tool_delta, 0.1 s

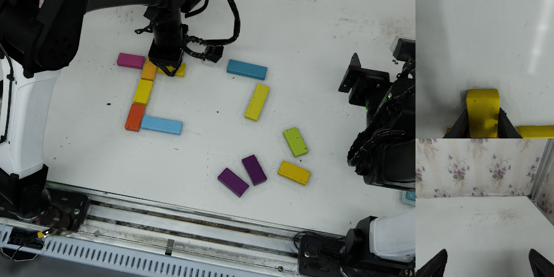R 329 589 443, 21 18 96, 98 0 -21, 91. L -84 704 522, -1 100 -1, -19 -1 -98, 29. Camera 720, 0 90 43, 100 0 0

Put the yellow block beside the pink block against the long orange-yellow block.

R500500500 L500497498501500500489
